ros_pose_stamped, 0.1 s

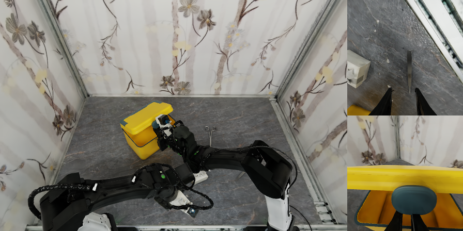R 380 138 170, 72 66 -22, 68 -74 0, 13. L 125 65 72, 10 -20 -98, -77 61 -20, 37. Camera -137 79 879, 64 -1 -77, -1 -100 1
right_pose: {position: {x: 0.3800, y: 0.1376, z: 0.1697}, orientation: {x: -0.728, y: -0.285, z: -0.581, w: 0.227}}
right_gripper: {position: 0.0126}
left_pose: {position: {x: 0.1250, y: 0.0654, z: 0.0717}, orientation: {x: -0.427, y: 0.897, z: -0.112, w: 0.004}}
left_gripper: {position: 0.0367}

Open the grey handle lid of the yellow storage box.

right_pose: {position: {x: 0.3834, y: 0.1296, z: 0.1815}, orientation: {x: -0.727, y: -0.279, z: -0.586, w: 0.225}}
right_gripper: {position: 0.0123}
left_pose: {position: {x: 0.1263, y: 0.0638, z: 0.0727}, orientation: {x: -0.434, y: 0.893, z: -0.117, w: 0.005}}
left_gripper: {position: 0.0364}
